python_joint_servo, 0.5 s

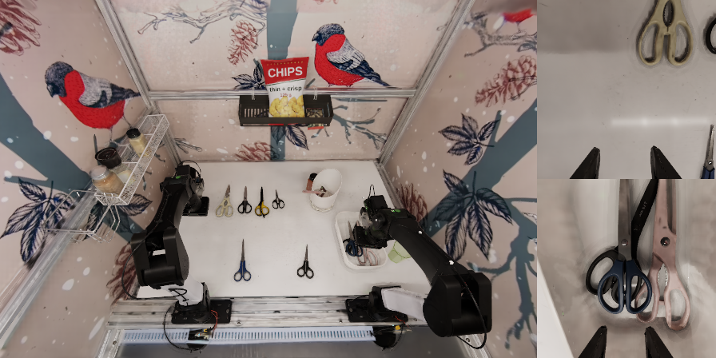R joints 5 68 48 -61 -1 10, 208 -285 91, 13 4 -99, -11 -99 -5, 29. L joints 8 90 75 -63 3 9, 319 342 138, 20 0 -98, -1 -100 0, 38. Camera -148 70 883, 65 0 -76, -1 -100 0
right.servo_j([0.083, 1.195, 0.830, -1.062, -0.024, 0.169])
right.gripper.move(0.029)
left.servo_j([0.146, 1.574, 1.315, -1.108, 0.058, 0.150])
left.gripper.move(0.038)

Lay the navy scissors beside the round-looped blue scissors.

right.servo_j([0.097, 1.241, 0.690, -0.849, -0.019, 0.195])
right.gripper.move(0.028)
